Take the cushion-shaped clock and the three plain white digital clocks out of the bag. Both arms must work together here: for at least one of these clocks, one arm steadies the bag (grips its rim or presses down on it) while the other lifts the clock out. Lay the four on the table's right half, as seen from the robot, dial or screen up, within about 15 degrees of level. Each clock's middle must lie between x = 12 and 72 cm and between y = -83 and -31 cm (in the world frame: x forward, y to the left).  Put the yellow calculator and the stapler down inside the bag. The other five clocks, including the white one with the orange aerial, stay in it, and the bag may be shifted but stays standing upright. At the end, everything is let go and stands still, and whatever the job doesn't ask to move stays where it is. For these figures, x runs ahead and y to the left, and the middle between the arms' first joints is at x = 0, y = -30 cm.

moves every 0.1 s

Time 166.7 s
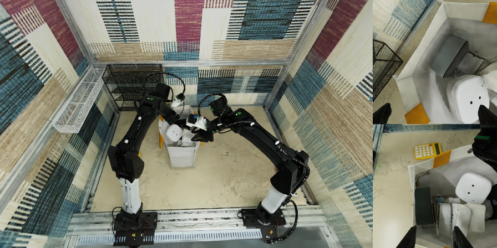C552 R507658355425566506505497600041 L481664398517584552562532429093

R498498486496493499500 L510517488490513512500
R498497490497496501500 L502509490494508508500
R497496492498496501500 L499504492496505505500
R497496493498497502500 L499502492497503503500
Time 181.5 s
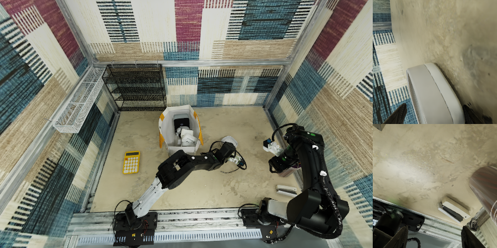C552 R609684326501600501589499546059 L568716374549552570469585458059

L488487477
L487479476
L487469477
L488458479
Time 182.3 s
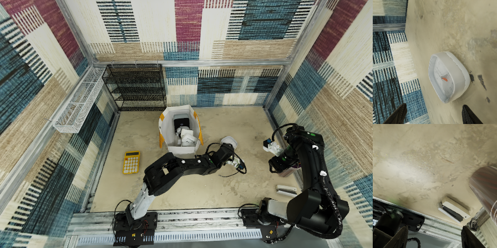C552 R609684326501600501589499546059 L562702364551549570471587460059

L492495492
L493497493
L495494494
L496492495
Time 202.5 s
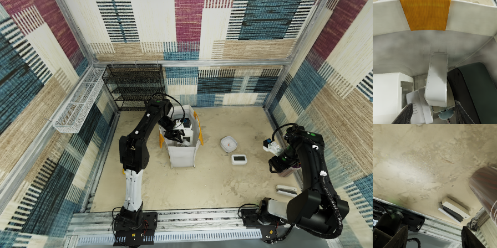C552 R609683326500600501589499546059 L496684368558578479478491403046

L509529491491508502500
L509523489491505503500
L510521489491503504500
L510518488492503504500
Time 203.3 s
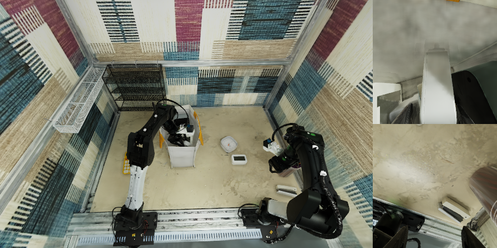C552 R609683326500600501589499546059 L499694366555577469473481406046

L502504493497500503500
L502504493497500503494
L502504493497500503494
L501504493497501503488
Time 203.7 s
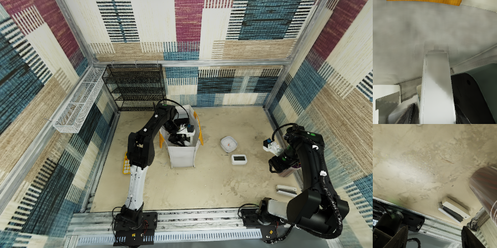C552 R609683326500600501589499546059 L500694366555577468474480406041

L500504495497501503488
L498504496498500502488
L497504498499500502488
L498504499499500502494
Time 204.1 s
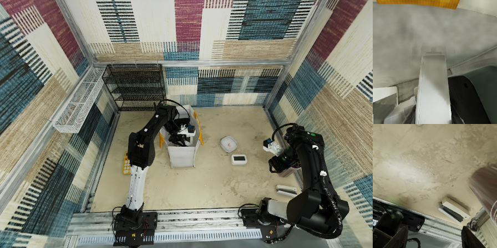C552 R609683326500600501589499546059 L500694365554577467473478406030

L498504499499500501494
L496499499501500500494
L493495499503500498504
L490484500506500496500
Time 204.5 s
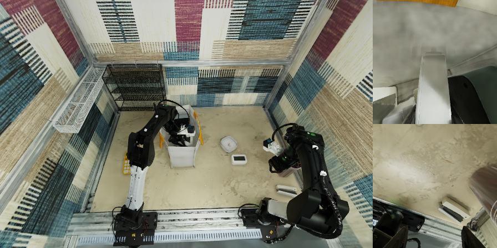C552 R609683326500600501589499546059 L500695364555577467474478406030

L487473501510501494500
L487458499513501492500
L487442499517500489500
L490428498521500486500
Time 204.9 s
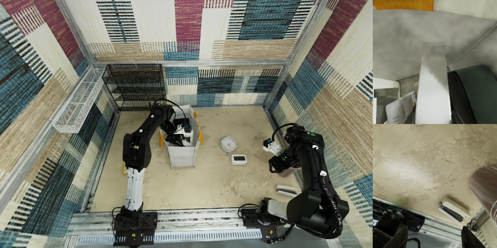C552 R609683326500600501589499546059 L496688364557577473473486405030

L493421496523501483500
L496420495522501481500
L497422494522501480500
L498427496521501480500
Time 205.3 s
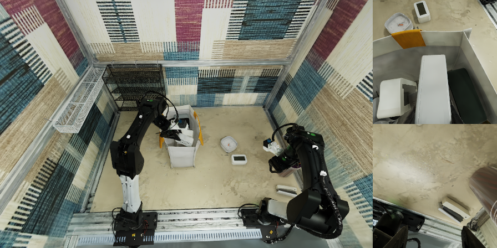C552 R609683326500600501589499546059 L494670363566574486472507404030

L500428496521502481500
L501438498518502483500
L502447498516502486500
L502460498512501488500
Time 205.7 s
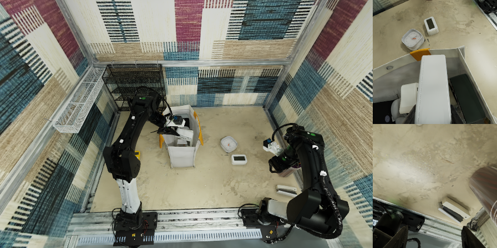C552 R609683326500600501589499546059 L494660362572569493473519406030

L502466498510501490500
L502469499510501491500
L502470499510501492500
L501470499510501492500
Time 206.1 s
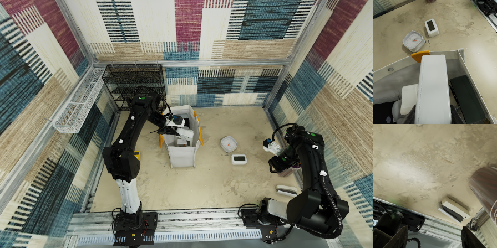C552 R609683326500600501589499546059 L494659362573568493473520406030

L501470499510501492500
L501473500509501493500
L502480500507500494500
L502491501503500497500
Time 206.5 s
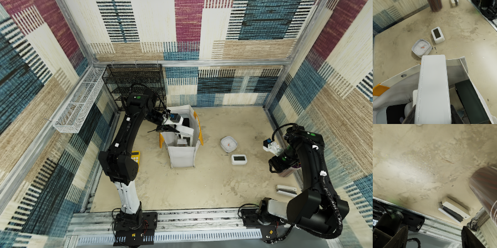C552 R609683326500600501589499546059 L494652362577564498474528408030

L501501502
L500506503
L500506503
L500506503
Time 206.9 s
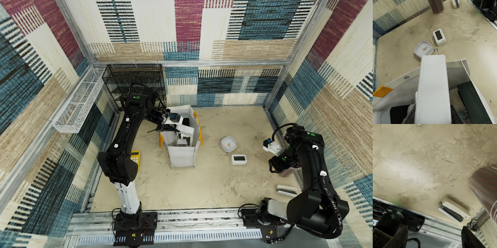C552 R609683326500600501589499546059 L494650362578563499474531408030

L500506502
L500506502
L500506502
L500506501
L500506501
L500505501
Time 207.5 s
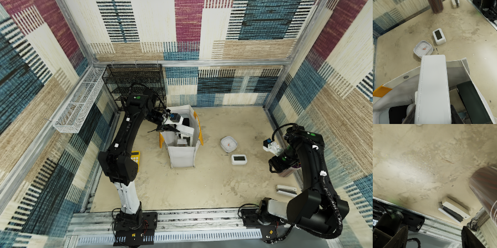C552 R609683326500600501589499546059 L494651362578563499474530408030

L500503501
hold
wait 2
L503497499503501501500
L507494497506502501500
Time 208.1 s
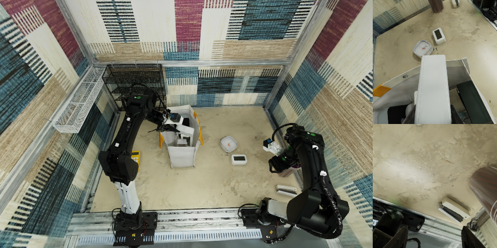C552 R609683326500600501589499546059 L494652362577563499475529408030

L520489493514504502500
L531484489520505503500
L547482481527507505500
L556480480533506505500
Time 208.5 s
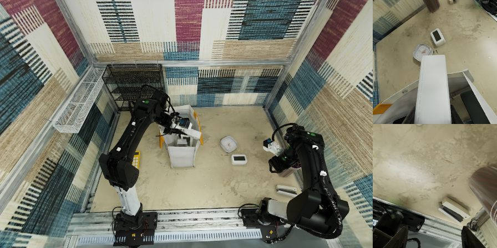C552 R609683326500600501589499546059 L505652357574567501465539415030

L560491482534503505500
L561501488534500505500
L558512496533495504500
L557515502532492502500
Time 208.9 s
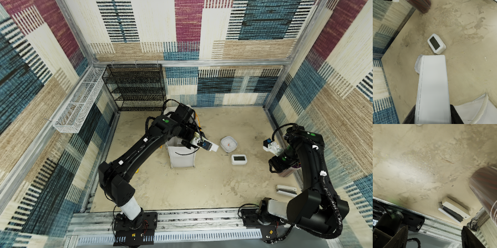C552 R609683326500600501589499546059 L525661346568573511453554430030

L551517507532489499500
L547514510533487496500
L538514514533485493500
L533512516533484491500
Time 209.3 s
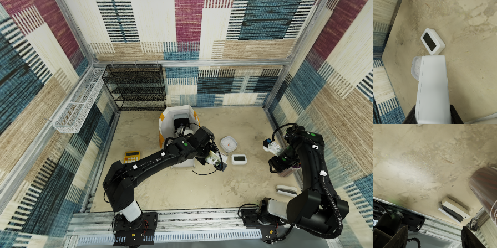C552 R609683326500600501589499546059 L538680341561574529450564441030

L525512521532483489500
L520512524531483488500
L515518528528484488500
L512526530524485490500
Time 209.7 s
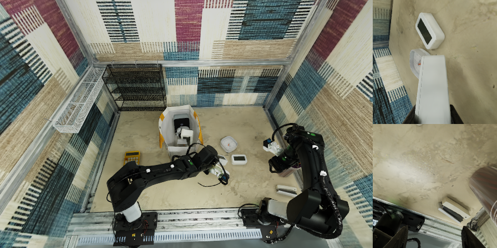C552 R609683326500600501589499546059 L541696343557565550456576452030

L512525529519488490500
L514519527516491490500
L518507524514494489500
L519501521512496489500
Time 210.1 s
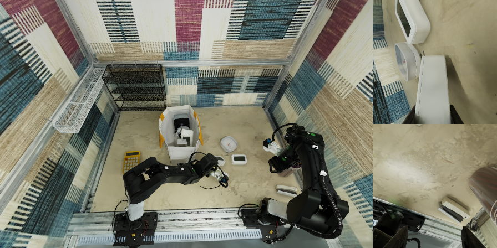C552 R609683326500600501589499546059 L542710348554561559460580455030

L513500515510497491500
L507502510507498495500
L503500506505498497523
L500499504504498499523
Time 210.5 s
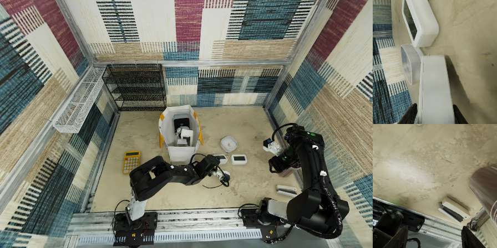C552 R609683326500600501589499546059 L545712351556554562465584458044

L500498503504499499515
L501494504504499498500
L502492505505498498500
L503491505505498498500
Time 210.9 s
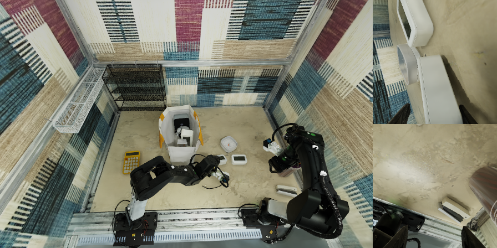C552 R609683326500600501589499546059 L545712351556554563465584459052

L500494502504498498500
L496498498503499498500
L492504491
L490506487
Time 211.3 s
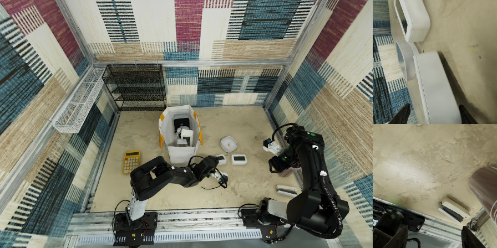C552 R609683326500600501589499546059 L542715350555553564465585460052

L489500484
L489492482502500497500
L488479482502500497500
L487470481501500497500
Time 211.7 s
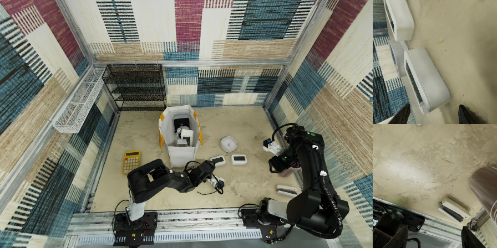C552 R609683326500600501589499546059 L538716345555553564464585461052

L488460483501499497500
L487455483500499497500
L487466486
L487479488
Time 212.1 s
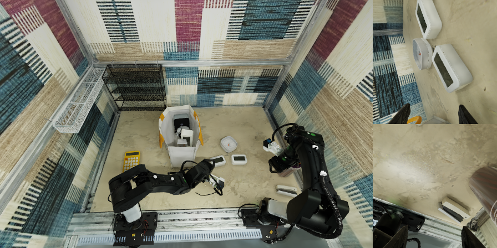C552 R609683326500600501589499546059 L535702341558548566468588464052

L490495491497499503500
L492502493497499504500
L494502494497499502500
L496499495
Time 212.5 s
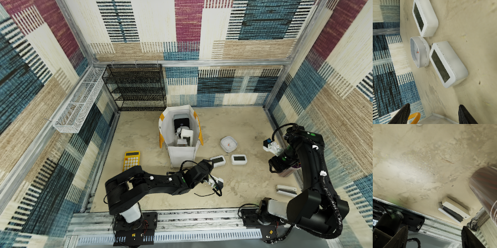C552 R609683326500600501589499546059 L534702339556551565466586462052

L497497496
L497496496
L498496497
L498497498
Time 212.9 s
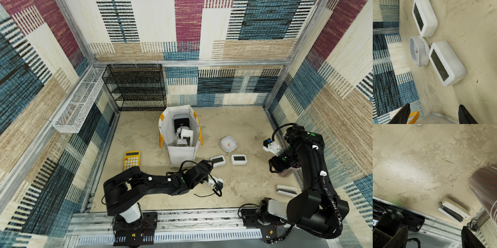C552 R609683326500600501589499546059 L533701339556551565467586461052

L499499499
hold
hold
hold
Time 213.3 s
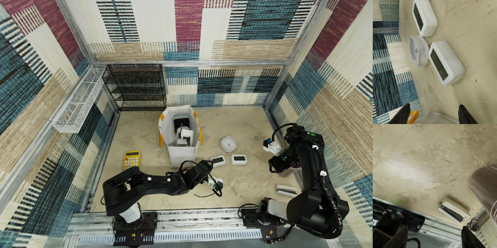C552 R609683326500600501589499546059 L533701338556552565467586460052

hold
L502495503
L504491505499500498500
L509477511497499496500
L515463518495499492500
L523442524492499488500
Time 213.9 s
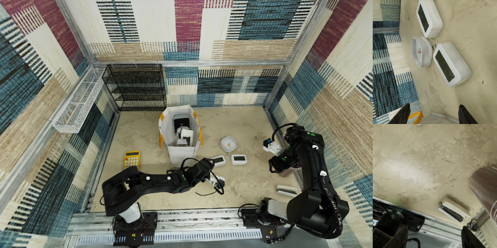C552 R609683326500600501589499546059 L535696340557552564469585458052

L523433528488500486500
L518431528485501488500
L512434525483503490500
L498442525481503494500
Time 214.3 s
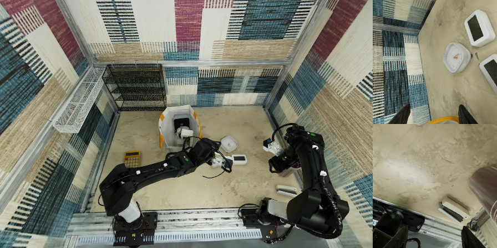C552 R609683326500600501589499546059 L541670352564548560484585449052

L487451525480504497500
L472466528479503502500
L462480529478503505500
L453501530475503509506
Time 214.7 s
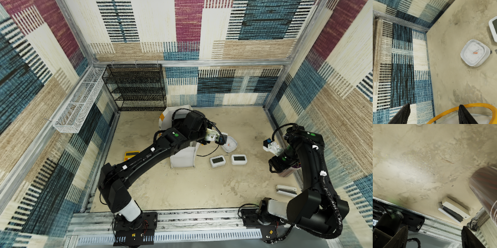C552 R609683326500600501589499546059 L532651364565552555490578438053

L447514529473504511506
L444530528470505510500
L444540527468505509500
L449551523465505505500
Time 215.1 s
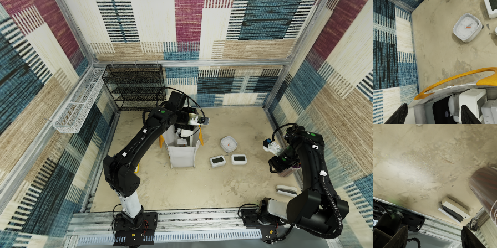C552 R609683326500600501589499546059 L512654379558569543488560421057

L454556520463505501500
L462552512465504497500
L469544506468503493500
L480528498475502492500
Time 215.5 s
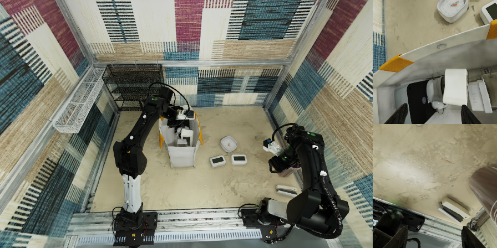C552 R609683326500600501589499546059 L498670387557579522491532406057

L488515495481502492500
L497506494488503493500
L501503494492503494500
L501504496494503495500
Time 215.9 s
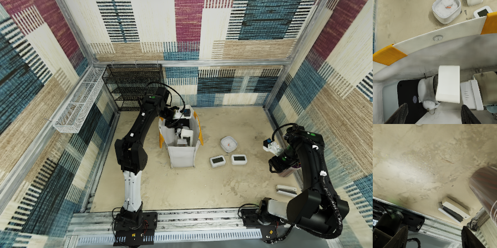C552 R609683326500600501589499546059 L496671386560579515492524403057

L500505497495503496500
L500505499496502497500
L500505500497502497500
L499505501497502497500
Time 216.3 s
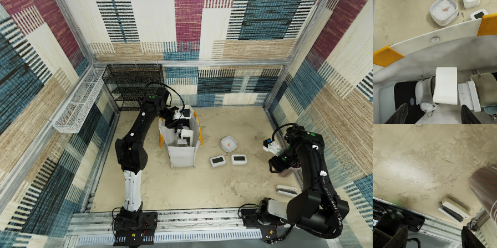C552 R609683326500600501589499546059 L496672386561578512491522403057

L500504501498501498500
L500501500
hold
hold
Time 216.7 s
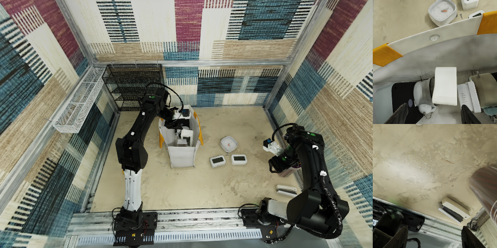C552 R609683326500600501589499546059 L496673386563577510491520403057

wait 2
L499504500500500501500
L498509500499500501500
L496521500495500503500
L493534500491500505500
L493544500488500507500
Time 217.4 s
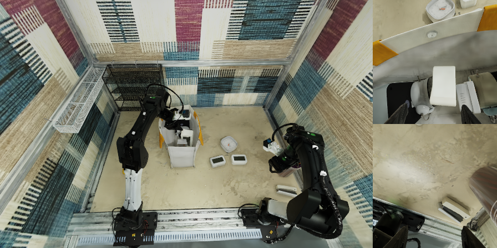C552 R609683326500600501589499546059 L496677386562578507490517402057

L492550499487499508500
L496544498489499508500
L500536497491499507500
L504531497492499506500
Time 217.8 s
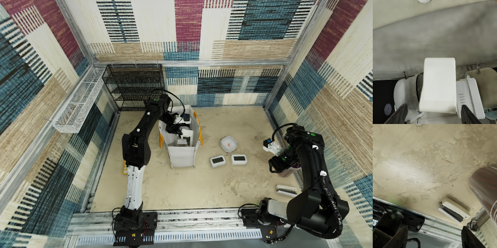C552 R609683326500600501589499546059 L495687386559581499489507401057

L507531496492499506500
L508527496494499506500
L508522496495500505500
L505516497497499505500
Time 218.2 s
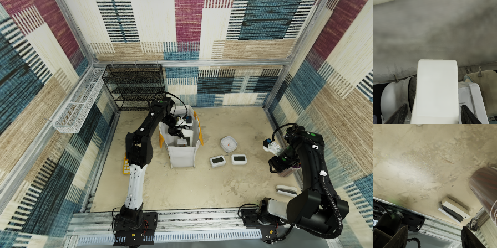C552 R609683326500600501589499546059 L498693385557582494489501401057

L502514499498499504500
L500511499498499504500
L500511499498499504500
L500511499498499504494
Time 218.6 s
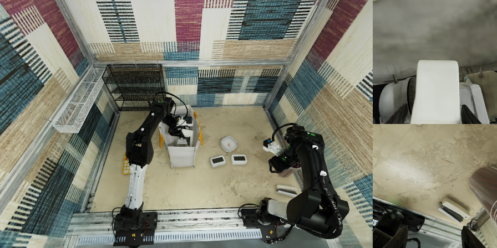C552 R609683326500600501589499546059 L498694385557582494489501401057

L500511498498499504494
L500509498499500503488
L500507499499500502488
L500504499499500501488
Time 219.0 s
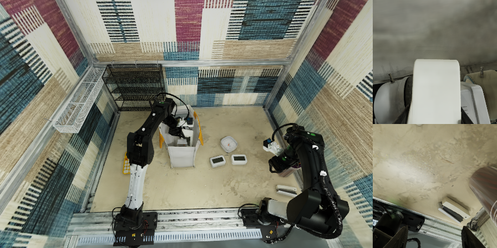C552 R609683326500600501589499546059 L498695385555583494490499401045

L500503500500500501488
L500503500500500501494
L500503500500500501494
L498498500500500501494
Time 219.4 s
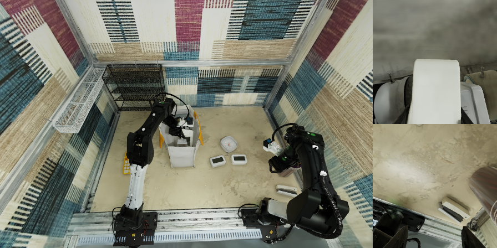C552 R609683326500600501589499546059 L498695385555583494490499401045

L496494500500500501504
L494484500
L492473499
L490460496503500498500
L490448491505500495500
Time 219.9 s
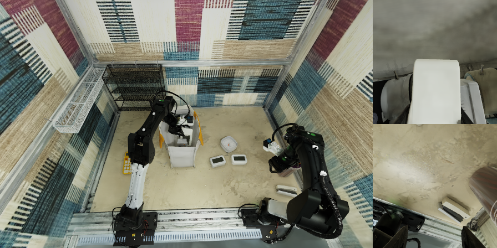C552 R609683326500600501589499546059 L497693386553585494490499400045

L491436486508501493500
L490418485513501490500
L492422488514501490500
L493416486516501488500
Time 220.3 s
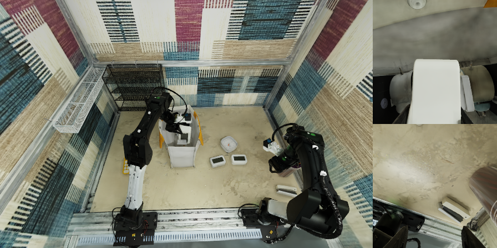C552 R609683326500600501589499546059 L494682383554584499490504401045

L494417484517501487500
L494414483518502486500
L495428485515502487500
L495427483516502487500
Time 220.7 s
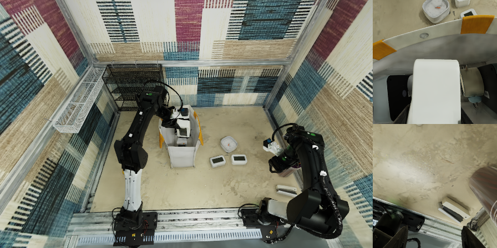C552 R609683326500600501589499546059 L493667381558581508491516402045

L494425482518502486500
L493416480521502484500
L494427482518502486500
L496430482518503486500
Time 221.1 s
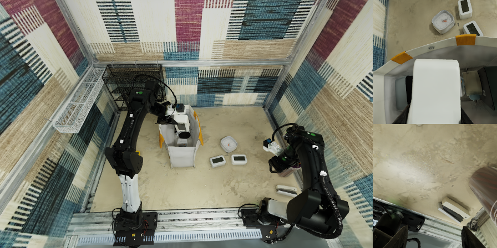C552 R609683326500600501589499546059 L490654378563576517494527404045

L497435484519504487500
L498443487517503488500
L498446488516503489500
L499453489514503490500
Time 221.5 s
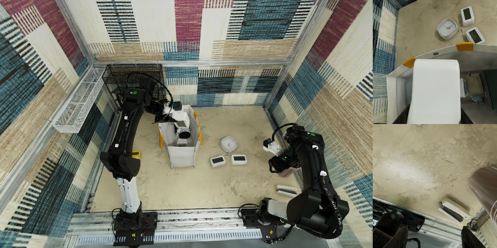C552 R609683326500600501589499546059 L490645376567571522495534406045

L500461491512503491500
L500464493511503492500
L500465493511503493500
L500465492511503493500
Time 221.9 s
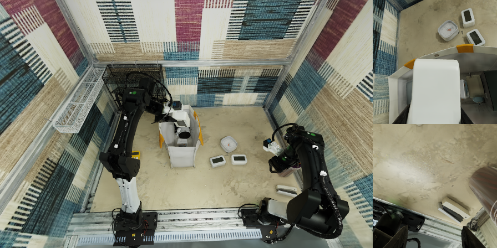C552 R609683326500600501589499546059 L490644376568570523495536407045

L500465492511503493500
L500469492510502494500
L501475494508502495500
L502486497505502497500
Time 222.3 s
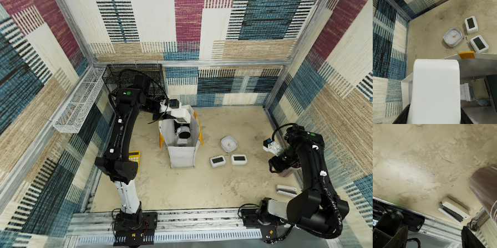C552 R609683326500600501589499546059 L489636373572563527495544410045

L501497501
L500506504
L499507504
L499507504
L500507504
L500507504
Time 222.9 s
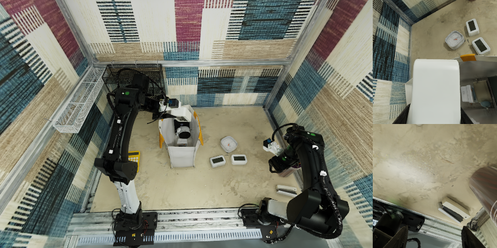C552 R609683326500600501589499546059 L490634373573562528495546411045

L500506503
L500504502
hold
hold
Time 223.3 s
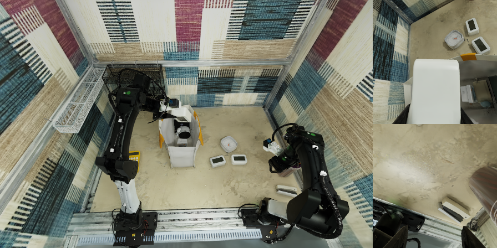C552 R609683326500600501589499546059 L490636374573563527495545411045

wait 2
L499502499
L504500497498498500500
L508498495497497499500
L520494488494494496500
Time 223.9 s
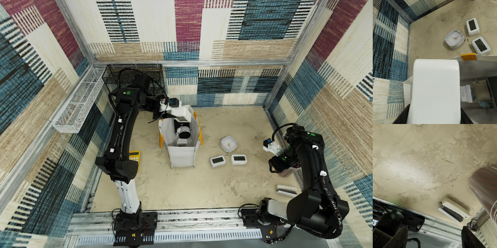C552 R609683326500600501589499546059 L490636374573563527497543410045

L530489482491491494500
L545482471486487490500
L552475466484482487500
L554480462479478485500
